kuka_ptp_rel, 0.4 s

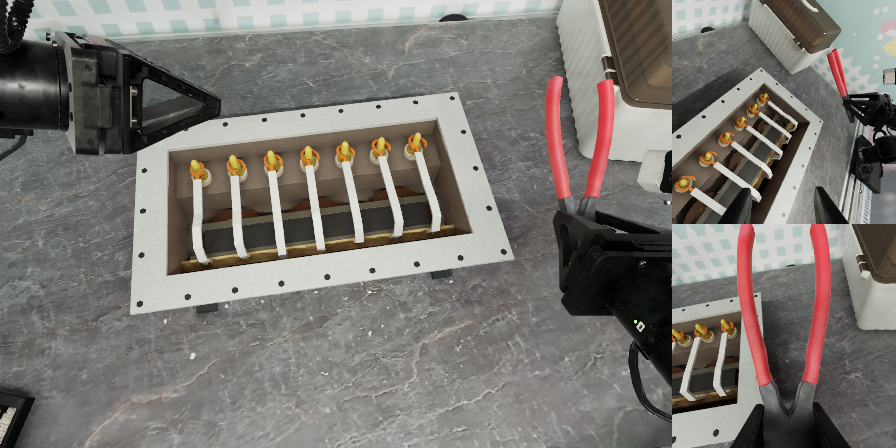R joints 32 40 28 -20 27 24, 259 -233 185, 88 1 -48, -6 -99 -11, 32. L joints -10 89 84 -46 53 14, 350 114 288, 25 -84 -49, -73 -49 47, 42. Camera 102 23 565, 42 -5 -91, -9 -100 1

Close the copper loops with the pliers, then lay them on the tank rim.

R: PTP_REL {A1 3.32, A2 4.86, A3 -0.82, A4 11.01, A5 -4.77, A6 -6.78}
R: GRIP(0.0)
L: PTP_REL {A1 -1.26, A2 4.63, A3 8.57, A4 -8.22, A5 2.21, A6 -4.34}
L: GRIP(42.5)
